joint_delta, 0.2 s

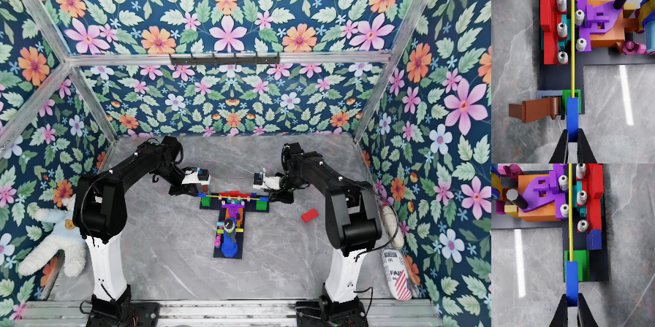R joints 12 108 79 -52 -28 -71, 354 -149 83, 1 49 -87, 100 -8 -3, 10. L joints -13 120 95 -62 31 81, 380 128 83, -8 -50 -86, -99 11 3, 10. Camera -119 -67 883, 62 1 -78, 0 -100 -1

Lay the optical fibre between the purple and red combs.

R495488485525494501490 L500476471532499489490
